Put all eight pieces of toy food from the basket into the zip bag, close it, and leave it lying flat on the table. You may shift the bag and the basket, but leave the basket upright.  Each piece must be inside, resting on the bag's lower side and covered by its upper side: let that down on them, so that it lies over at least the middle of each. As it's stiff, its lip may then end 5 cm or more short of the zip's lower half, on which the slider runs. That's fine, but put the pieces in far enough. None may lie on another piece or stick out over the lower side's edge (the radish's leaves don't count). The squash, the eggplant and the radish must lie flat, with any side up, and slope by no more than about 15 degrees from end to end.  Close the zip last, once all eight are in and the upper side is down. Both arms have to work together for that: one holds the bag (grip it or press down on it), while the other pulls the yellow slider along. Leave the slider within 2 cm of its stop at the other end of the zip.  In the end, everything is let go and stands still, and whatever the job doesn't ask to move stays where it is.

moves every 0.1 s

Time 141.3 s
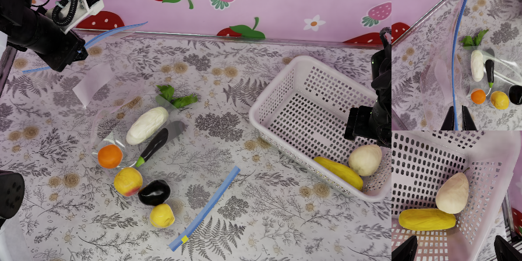C561 R595671336530595507590474464084 L445633360530587538573505431008

hold
R503514501
R505528503
R507542503
R509548505500501500500
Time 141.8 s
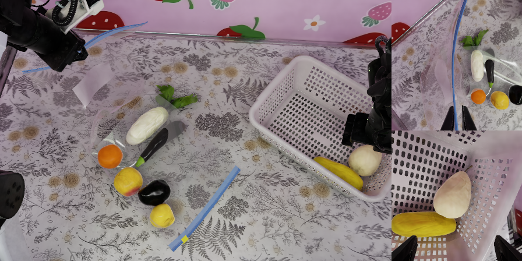C561 R596678335530595505590473465084 L445633360530587538573505431008

R507534507
R506529509504501499496
R506525509504500499500
R506528506
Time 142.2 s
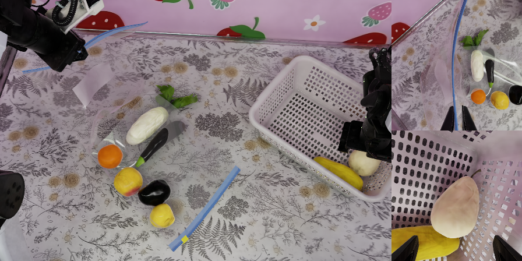C561 R598687336530595505590474464081 L445633360530587538573505431008

R506523505
R505520504
R504517503
R504517501
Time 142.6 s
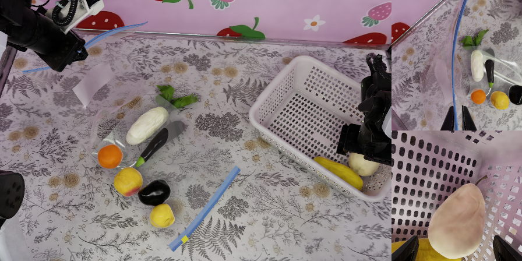C561 R599693338530595506590474464081 L445633360530587538573505431008

R504517500
R503515500
R503514500
R503515499
